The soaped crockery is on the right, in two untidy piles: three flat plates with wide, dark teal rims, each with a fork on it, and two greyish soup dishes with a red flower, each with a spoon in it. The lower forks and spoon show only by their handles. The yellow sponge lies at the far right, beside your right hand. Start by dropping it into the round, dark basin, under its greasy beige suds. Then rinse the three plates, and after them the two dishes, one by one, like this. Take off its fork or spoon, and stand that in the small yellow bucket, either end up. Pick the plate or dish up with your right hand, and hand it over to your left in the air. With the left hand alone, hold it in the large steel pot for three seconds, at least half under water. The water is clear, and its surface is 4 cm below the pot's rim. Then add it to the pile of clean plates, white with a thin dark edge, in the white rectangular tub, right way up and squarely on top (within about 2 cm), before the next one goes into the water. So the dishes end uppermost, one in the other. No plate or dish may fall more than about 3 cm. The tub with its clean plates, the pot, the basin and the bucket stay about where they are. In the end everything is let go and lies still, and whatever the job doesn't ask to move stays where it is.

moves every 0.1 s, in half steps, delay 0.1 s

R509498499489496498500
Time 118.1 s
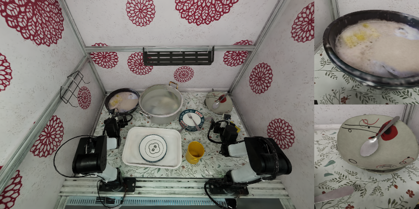C550 R602693371516527595599497484094 L426691380479530593597497523094

R518496498478490495500
R531488497461482494500
R534480502450474492500
R535494495430466490500
R530518481414460491500
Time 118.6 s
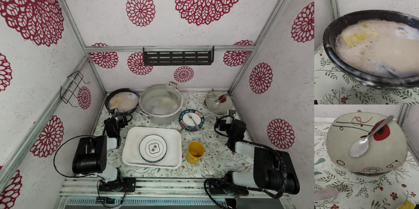C550 R611685373514541590599489490094 L426691380479530593597497523094

R531534466399456491500
R529538456393452492500
R529542446387450494500
R527538435387450494500
R529526427387452494500
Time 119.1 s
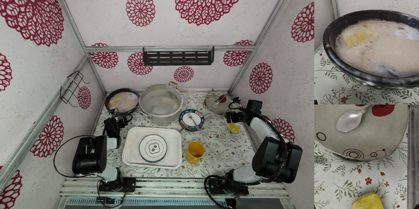C550 R624684376503582558596482520094 L426691380479530593597497523094

R533518422387454494500
R531512419399460493500
R526508415407466495500
R509508414431476499500
R499502427452486502500
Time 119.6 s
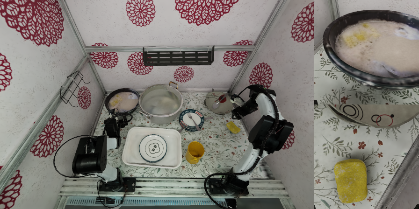C550 R632685374502599512588492547094 L426691380479530593597497523094

R491502437470492505500
R492498458479496504500
R496498472488498503500
R498496478489498502500
R498498482492498503500
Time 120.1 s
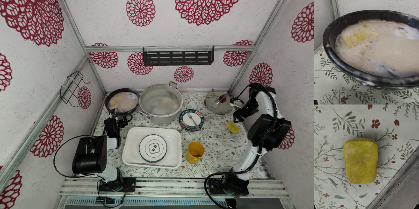C550 R631685367501600501586499550094 L426691380479530593597497523094

R498498489494500502500
R498500494
hold
hold
hold
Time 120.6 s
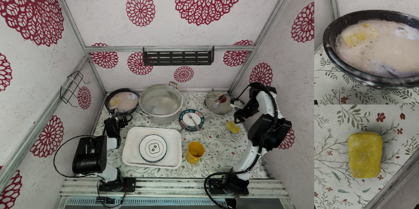C550 R631684365500600498586501551094 L426691380479530593597497523094

hold
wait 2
R497532507510500505500
R495562510518500510500
R491598513526500514500
R493604526537500514500
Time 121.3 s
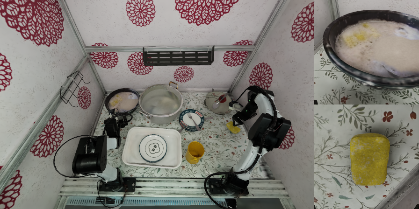C550 R630696363495600496587507549094 L426691380479530593597497523094

R497584540542498506500
R501568549539498501500
R503546553534496497500
R503538546527498497500
R502524532519498500500
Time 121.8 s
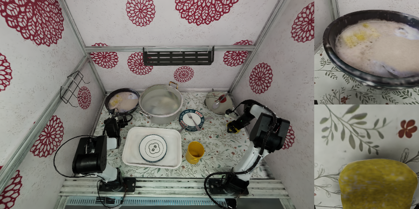C550 R630713365492599509587503549094 L426691380479530593597497523094

R497516521513498501500
R494510513508498502500
R493508507507498503500
R490508504505498504500
R489508502
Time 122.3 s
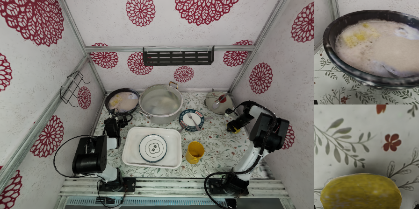C550 R631714368493599513587499549094 L426691380479530593597497523094

R491506501
R494500502
R497498502
R499496503
R501496502
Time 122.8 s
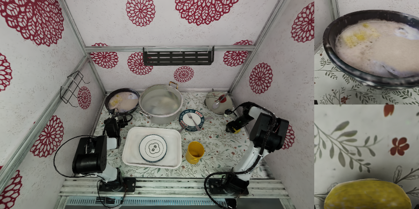C550 R629715368491599514587501550094 L426691380479530593597497523094

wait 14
R500498500499500498495
R500498500499500498495
R500496500499500498491
R502498499499500498491
R502498499499500498491
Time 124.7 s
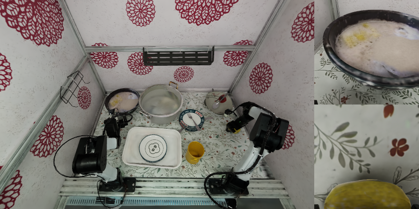C550 R629715368491599514587501550083 L426691380479530593597497523094

R502498499499500498491
R502498499500500500491
R503498501500500500491
R501498502500500500491
R501496502500500500491
